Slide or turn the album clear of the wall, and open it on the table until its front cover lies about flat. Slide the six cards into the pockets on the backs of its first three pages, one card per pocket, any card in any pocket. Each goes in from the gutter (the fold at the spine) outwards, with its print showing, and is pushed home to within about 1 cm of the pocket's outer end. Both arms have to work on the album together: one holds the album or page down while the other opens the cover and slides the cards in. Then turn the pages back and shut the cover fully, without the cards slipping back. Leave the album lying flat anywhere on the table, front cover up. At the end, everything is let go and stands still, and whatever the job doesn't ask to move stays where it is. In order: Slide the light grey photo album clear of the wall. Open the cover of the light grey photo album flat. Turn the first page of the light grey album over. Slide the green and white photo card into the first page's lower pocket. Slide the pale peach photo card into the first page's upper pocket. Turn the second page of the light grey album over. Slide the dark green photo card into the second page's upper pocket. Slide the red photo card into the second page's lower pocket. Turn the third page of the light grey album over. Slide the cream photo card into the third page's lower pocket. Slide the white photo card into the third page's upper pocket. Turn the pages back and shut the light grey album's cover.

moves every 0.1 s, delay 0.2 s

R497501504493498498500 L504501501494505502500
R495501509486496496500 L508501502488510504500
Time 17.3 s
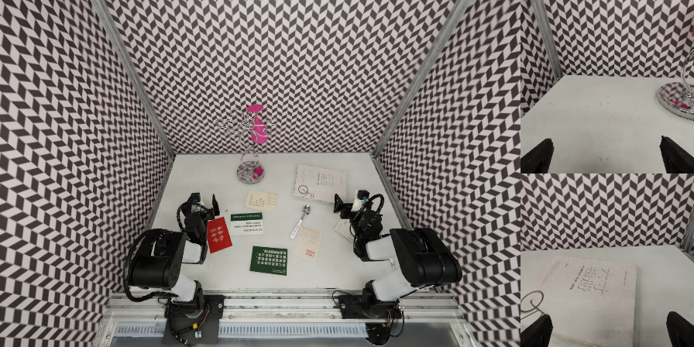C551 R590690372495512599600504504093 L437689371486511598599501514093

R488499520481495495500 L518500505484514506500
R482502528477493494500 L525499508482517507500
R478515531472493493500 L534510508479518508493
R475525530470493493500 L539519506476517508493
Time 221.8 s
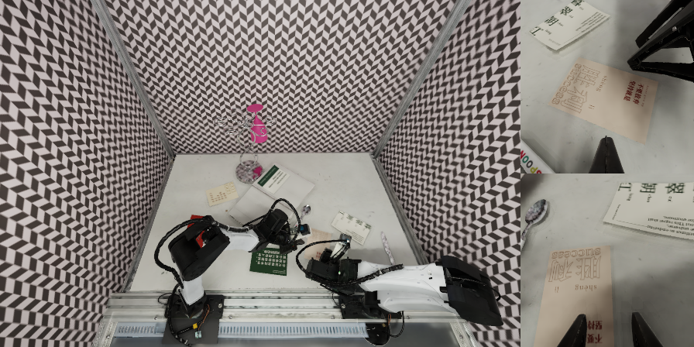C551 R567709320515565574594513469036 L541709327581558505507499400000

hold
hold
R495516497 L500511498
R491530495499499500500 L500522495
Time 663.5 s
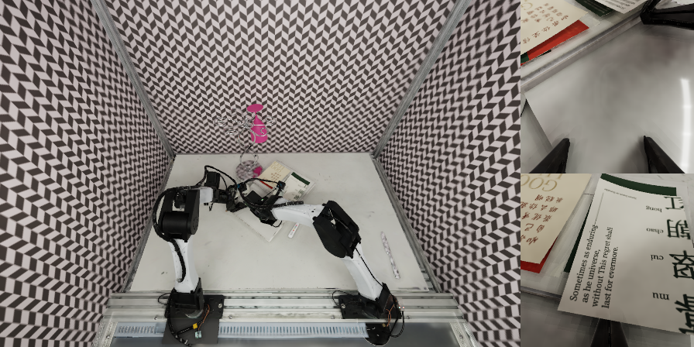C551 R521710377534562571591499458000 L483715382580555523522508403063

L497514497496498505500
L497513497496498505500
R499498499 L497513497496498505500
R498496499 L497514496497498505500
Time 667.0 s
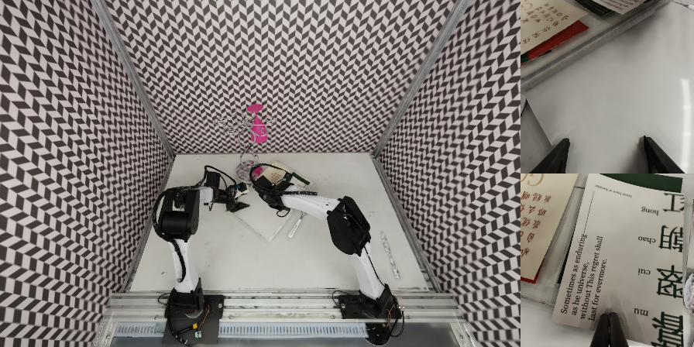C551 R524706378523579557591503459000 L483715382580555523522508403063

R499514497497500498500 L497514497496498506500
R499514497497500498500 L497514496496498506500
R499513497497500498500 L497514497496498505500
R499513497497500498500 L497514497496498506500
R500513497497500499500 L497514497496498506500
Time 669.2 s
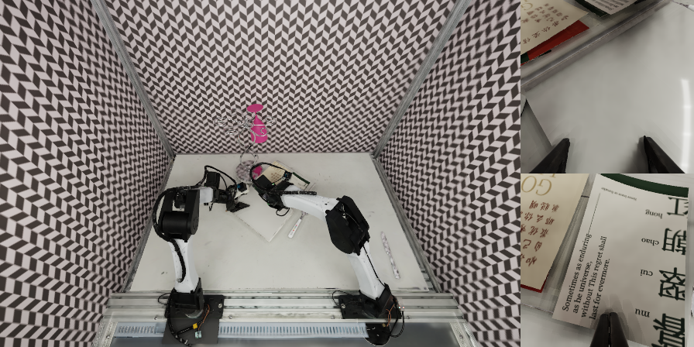C551 R524706381523577560592503460000 L483715382580555523522508403063

R513514504495500498500 L497514497496498506500
R511514501495500498500 L497514496496498506500
R510514500495500498500 L497514497496498506500
R509514498495500498500 L497513497496498506500
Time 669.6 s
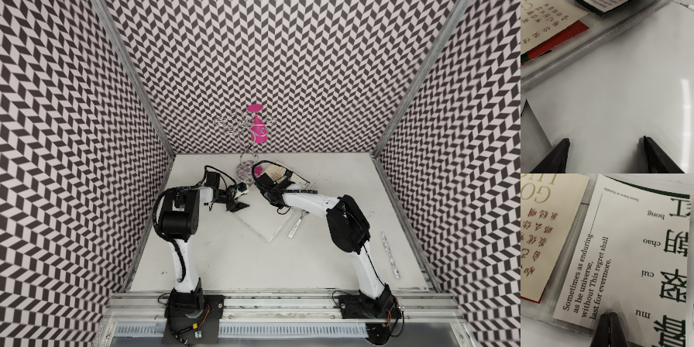C551 R525706383523577560592504460000 L483715382580555523522508403063

R509514498495500498500 L497514497496498505500
R509514497494500498500 L497514497496498506500
R509514497494500498500 L497514497496498506500
R509514497495501499500 L497513497496498506500
R509514498495501499500 L497514497496498506500
R509514498495501499500 L497514496496498506500
R509514497495501499500 L497514497496498506500
R509514497495501499500 L497514497496498506500
R509514497494501498500 L497514497496498506500
R509514497494501498500 L497514497496498506500
R509511498495501499500 L497514497496498506500
R508508498496501500500 L497514497496498506500
R508504498496501500500 L497514497496498506500
R508501499497501501500 L497514497496498506500
R507495499498501502500 L497514497496498506500
R507490499499501503500 L497514497496498506500
R507489497497501501500 L497514497496498506500
R507488494495501499500 L497514497496498506500
R507488494495501498500 L497514497496498506500
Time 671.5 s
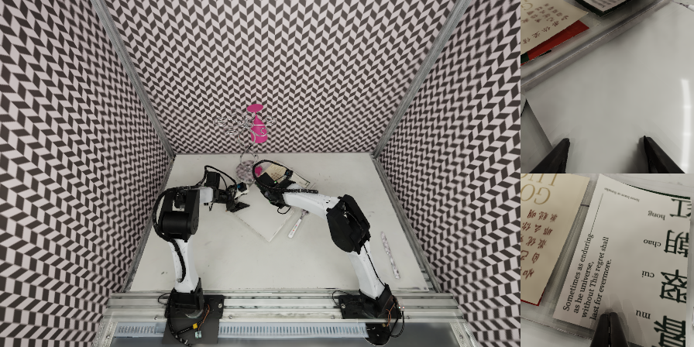C551 R525706383523577560592504461000 L483715382580555523522508403063

R505490492496501498500 L497514497496498505500
R502491492 L497514497496498506500
R501491493 L497514497496498506500
R502492494 L497514496496498506500
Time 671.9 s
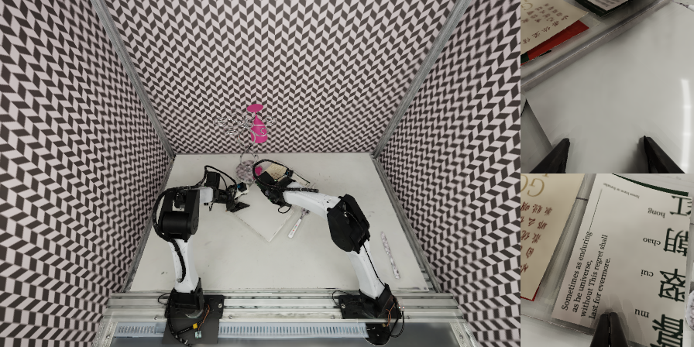C551 R526706382523579556592501461000 L483715382580555523522508403063

R501493493 L497514497496498505500
R501493493 L497514497496498506500
R501493493 L497514497496498506500
R502493494 L497513497496498506500
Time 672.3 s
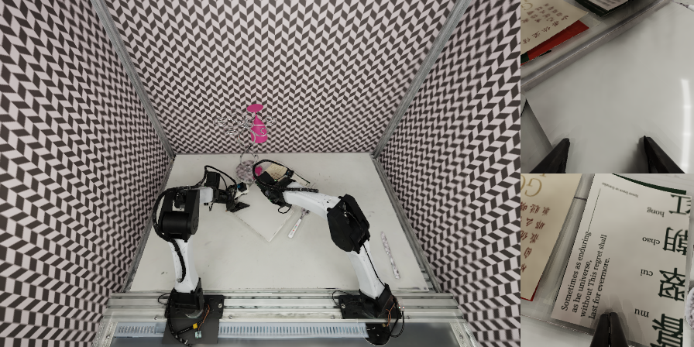C551 R526706382523579556592501460000 L483715382580555523522508403063

R502493494 L497514496496498506500
R502493495 L497514497496498506500
R502494496 L497514497496498506500
R502494498 L497513497496498505500
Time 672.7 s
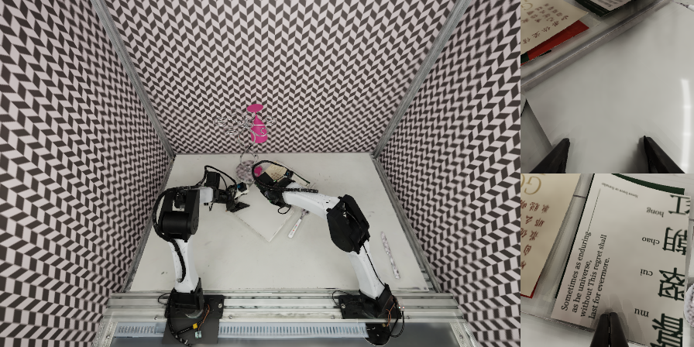C551 R526706381524579556591501460000 L483715382580555523522508403063

R502494499 L497513497496498505500
R501494499 L497513497496498506500
R501494500 L497514497496498506500
R500494502 L497514497496498506500
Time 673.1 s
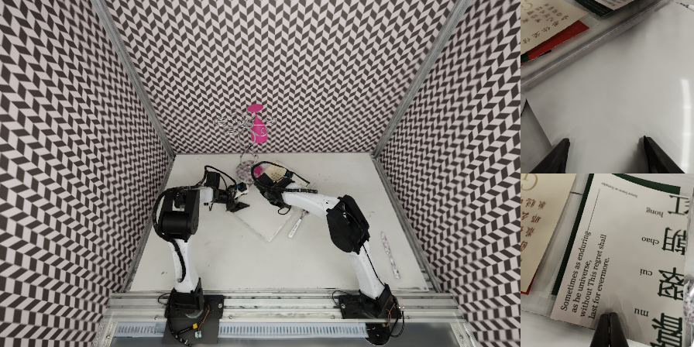C551 R526706380525580555591499460000 L483715382580555523522508403063

R499494503 L497514497496498506500
R499494503 L497514497496498506500
R498494504502500502500 L497513497496498506500
R498495504503500502500 L497514497496498506500
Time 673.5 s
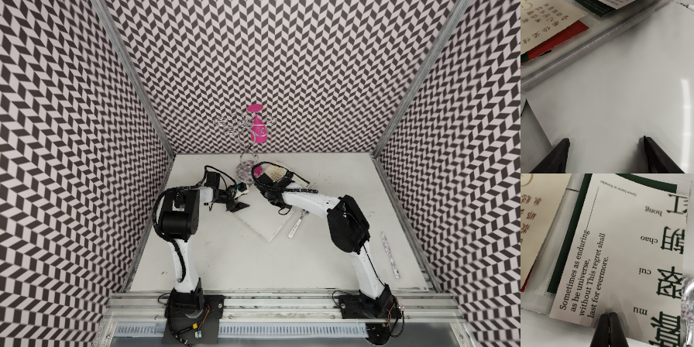C551 R527706379525580554592498460000 L483715382580555523522508403063

R499495504503500502500 L497514497496498506500
R499495504503500501500 L497514497496498506500
R499495505 L497514497496498506500
R498496505 L497514497496498506500
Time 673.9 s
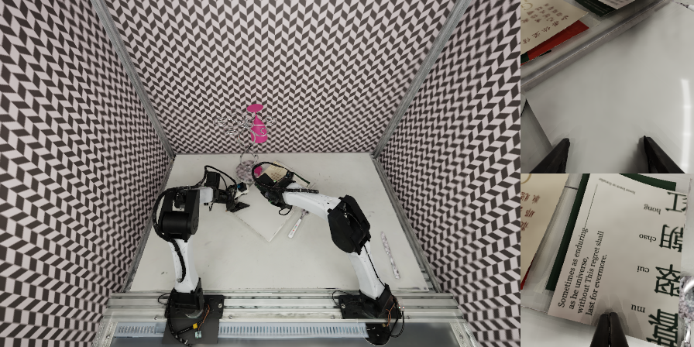C551 R527706378525581553592498460000 L483715382580555523522508403063

R499496504 L497513497496498506500
R499497503 L497514497496498506500
R500497503 L497514497496498506500
R501498502 L497513497496498505500
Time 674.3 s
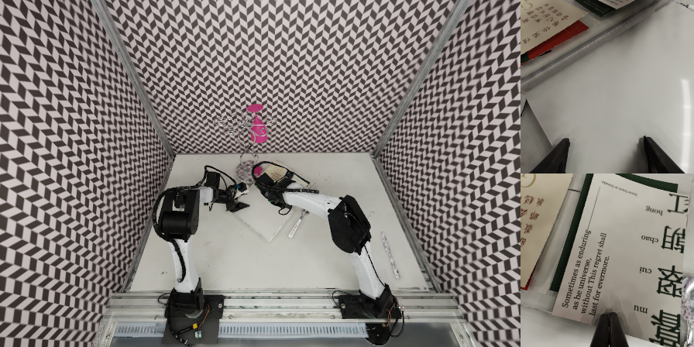C551 R526705379524580554592500460000 L483715382580555523522508403063

R501498501 L497514496496498506500
R501498501 L497514497496498506500
R501502500 L497514497496498506500
R502506499 L497514497496498506500
R502509498 L497514497496498506500
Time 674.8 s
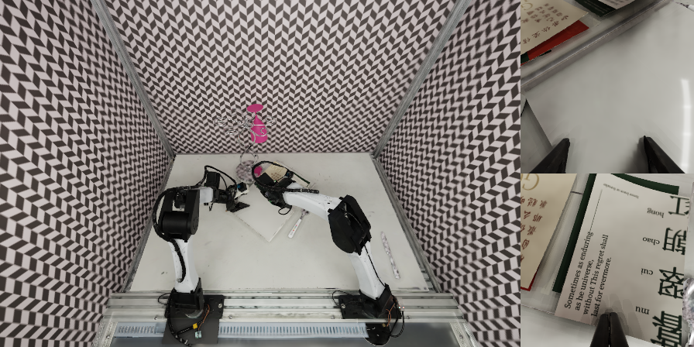C551 R526705379524580555592500460000 L483715382580555523522508403063

R503513497 L497514497496498506500
R502513497 L497514497496498506500
R502515497 L497514497496498506500
R503516497 L497514497496498506500
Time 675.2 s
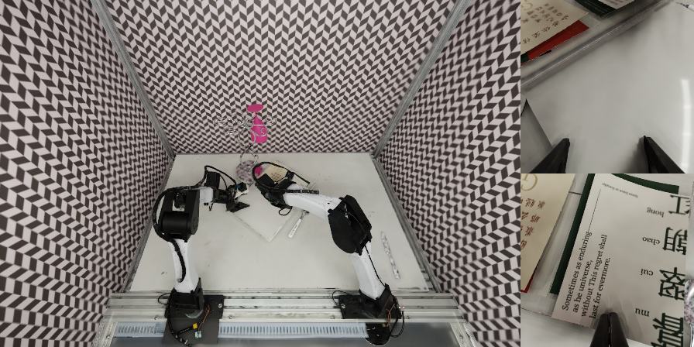C551 R526706379524579556592501460000 L483715382580555523522508403063

R504517497497500499500 L497514497496498506500
R505517498496500499500 L497514496496498506500
R505517498496499499500 L497514497496498506500
R506517499495499499500 L497513497496498506500
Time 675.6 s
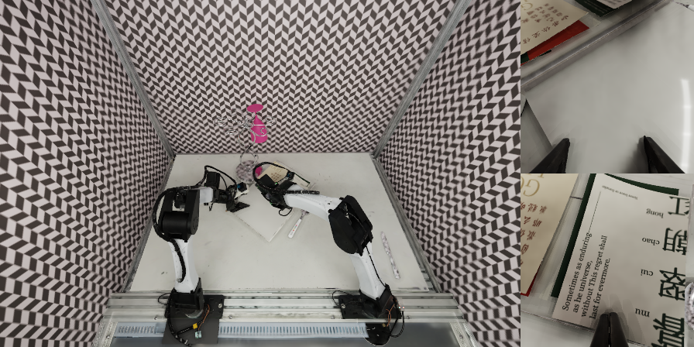C551 R527706380524578558591502460000 L483715382580555523522508403063

R507517500495500499500 L497514497496498506500
R508517501495500499500 L497514497496498506500
R508517501495500499500 L497514497496498506500
R506517499495499499500 L497513497496498506500
